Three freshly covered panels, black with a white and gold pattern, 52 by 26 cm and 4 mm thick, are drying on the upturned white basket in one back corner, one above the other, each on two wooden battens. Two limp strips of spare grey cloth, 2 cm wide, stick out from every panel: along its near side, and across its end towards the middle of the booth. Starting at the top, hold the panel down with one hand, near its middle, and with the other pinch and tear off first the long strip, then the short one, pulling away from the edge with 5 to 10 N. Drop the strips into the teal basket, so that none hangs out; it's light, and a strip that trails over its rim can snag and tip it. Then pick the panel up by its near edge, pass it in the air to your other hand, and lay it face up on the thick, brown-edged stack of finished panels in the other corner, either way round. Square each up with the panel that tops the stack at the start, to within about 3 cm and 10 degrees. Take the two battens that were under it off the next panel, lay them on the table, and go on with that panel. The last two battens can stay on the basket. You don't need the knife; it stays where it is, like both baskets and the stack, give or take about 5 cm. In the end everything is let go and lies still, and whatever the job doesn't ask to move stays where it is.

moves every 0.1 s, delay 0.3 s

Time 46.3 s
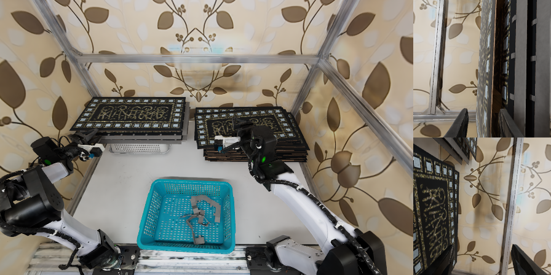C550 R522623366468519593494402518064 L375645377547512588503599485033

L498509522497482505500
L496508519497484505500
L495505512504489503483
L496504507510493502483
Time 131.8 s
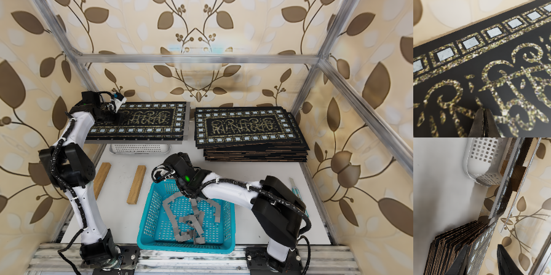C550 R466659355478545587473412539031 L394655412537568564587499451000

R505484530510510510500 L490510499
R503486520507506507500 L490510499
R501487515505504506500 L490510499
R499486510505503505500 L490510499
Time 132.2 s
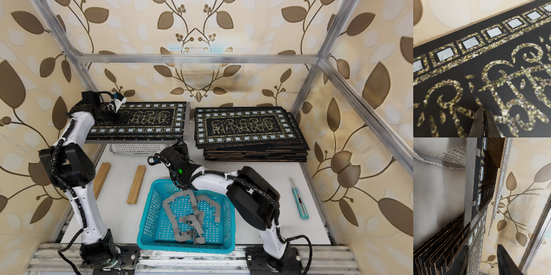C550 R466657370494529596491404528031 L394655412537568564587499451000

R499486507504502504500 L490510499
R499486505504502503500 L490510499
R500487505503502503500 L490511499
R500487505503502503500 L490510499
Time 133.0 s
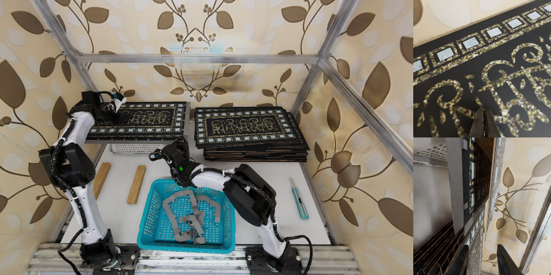C550 R467656374496525597496403525031 L394655412537568564587499451000

L490510499
L490510499
L490510499
L490510499
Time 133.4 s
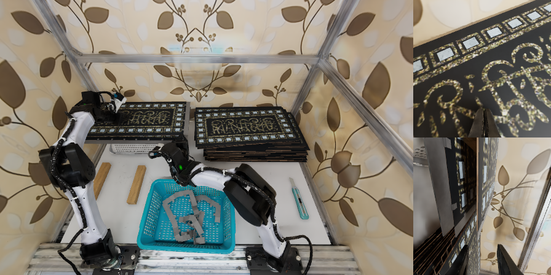C550 R467654375497523597498403523031 L394655412537568564587499451000

L490510499
R500503506498497501500 L490510499
R501505512497494502500 L489510499
R502507520495489504500 L490510499
R500509524493485506500 L490510499
R498510523493482507500 L490510499
R495510521492480507500 L490510499
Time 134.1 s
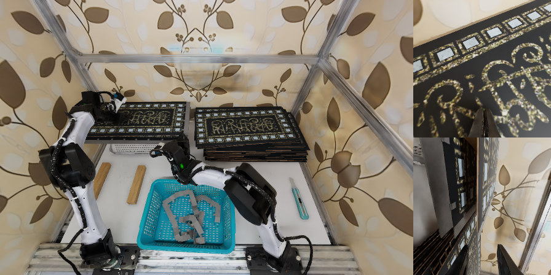C550 R468654377496524597498403524031 L394655412537568564587499451000

R492509514493480507500 L490510499
R490507510494481507500 L490510499
R488506502495485505500 L490510499
R487504497497489503500 L490510499
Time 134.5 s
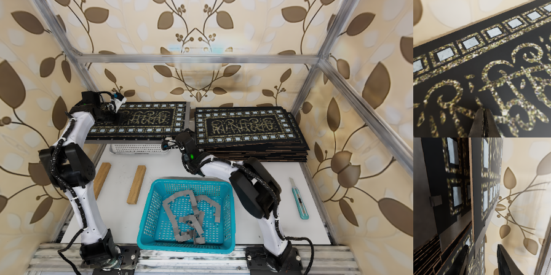C550 R472657387484529595501404529031 L394655412537568564587499451000

R488503495498492502500 L489510499
R491503495498494501500 L490510499
R492502496498496501500 L490510499
R493502496499496501500 L490510499
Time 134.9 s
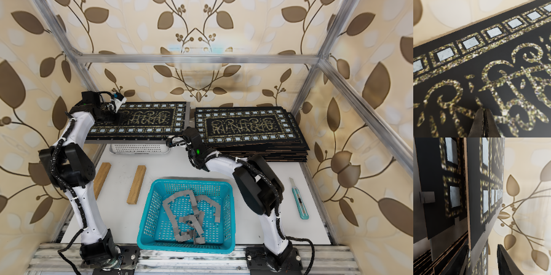C550 R473658390474531591501405532031 L394655412537568564587499451000

R495502497 L490510499
R497502498 L490510499
R498502498 L490510499
R499501499 L490510499
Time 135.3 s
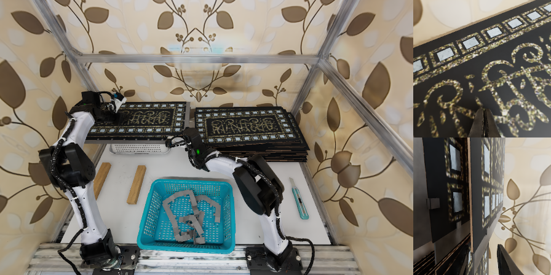C550 R471658389470531590501406533031 L394655412537568564587499451000

R500501499 L490510499
L489510499
L490510499
L490510499
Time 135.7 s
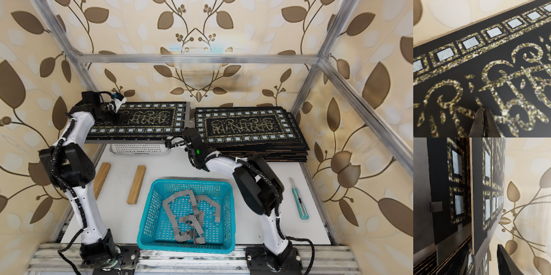C550 R470658389469532590501406534031 L394655412537568564587499451000

L490510499
L490510499
L490510499
L490510499
L490510499
R500501499499501500468 L489511499
R500502500499501500468 L490511499
R500502499499500500487 L490512499
R500504499 L490513499
R500504499 L490513499
R500504499 L490513499
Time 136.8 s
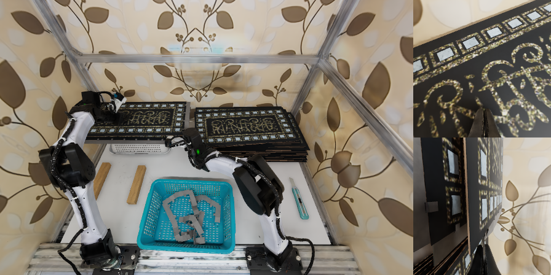C550 R471657389469530590502406533000 L394655412537568564587499451000

R502503500 L490513499
R505502501 L490513499
R512498504 L490512499
R520494507 L490513499
R528488509 L490512499
R536482512 L490512499
R544470517 L490512499
R551458522502505498500 L490512499
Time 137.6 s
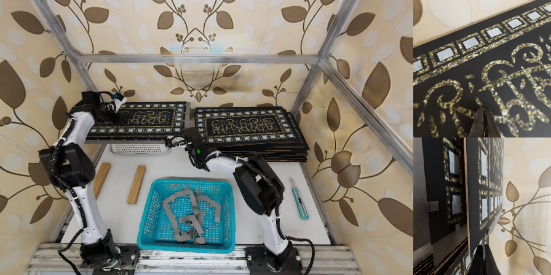C550 R471657389467531589502406534001 L394655412537568564587499451000

R553442526504505498500 L490513499
R544427525505503500500 L490512499
R531412518507499501500 L490513499
R526409510506496500500 L490513499
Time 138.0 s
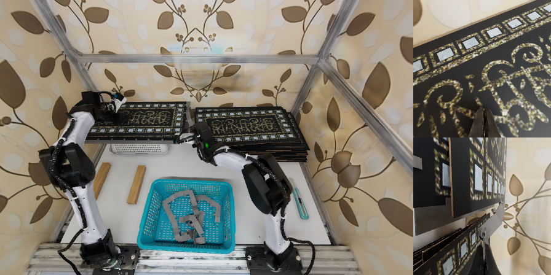C550 R481656393468537587500408539001 L394655412537568564587499451000

R518413490504491498500 L490512499
R513419473501487495500 L490513499
R505423450499483493500 L490513499
R498424436499479492500 L490512499
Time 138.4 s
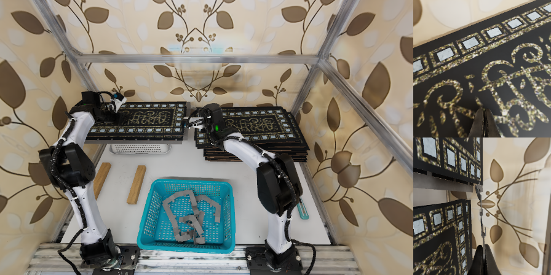C550 R490637400468535588501407538001 L394655412537568564587499451000

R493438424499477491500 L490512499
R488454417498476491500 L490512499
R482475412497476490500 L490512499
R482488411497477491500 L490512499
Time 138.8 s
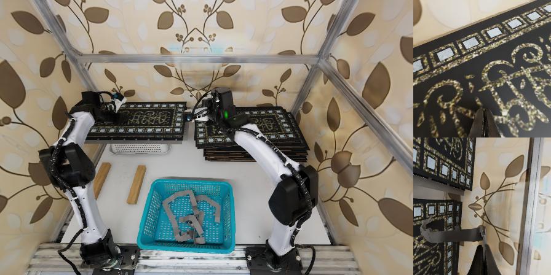C550 R491617388458540582491409540000 L394655412537568564587499451000

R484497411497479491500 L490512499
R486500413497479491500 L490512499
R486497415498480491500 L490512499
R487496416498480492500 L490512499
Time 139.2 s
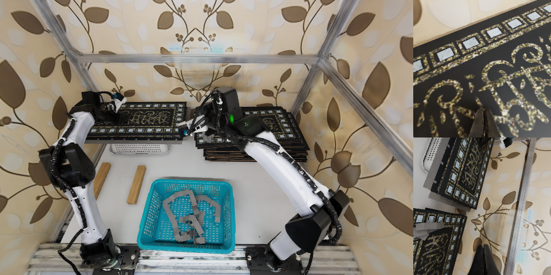C550 R485609362443546568474412539000 L394655412537568564587499451000

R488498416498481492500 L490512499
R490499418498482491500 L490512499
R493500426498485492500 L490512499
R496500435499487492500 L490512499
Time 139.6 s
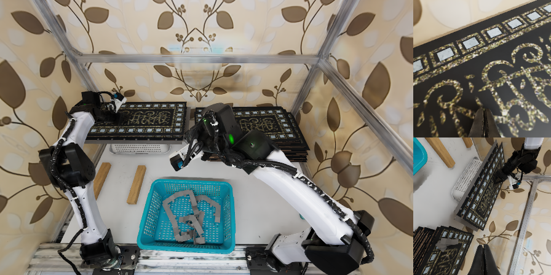C550 R477609334433554551459416535000 L394655412537568564587499451000

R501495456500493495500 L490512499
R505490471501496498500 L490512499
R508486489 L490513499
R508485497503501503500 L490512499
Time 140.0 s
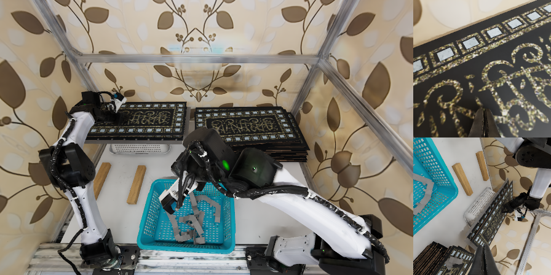C550 R470612308430563533444422529000 L394655412537568564587499451000

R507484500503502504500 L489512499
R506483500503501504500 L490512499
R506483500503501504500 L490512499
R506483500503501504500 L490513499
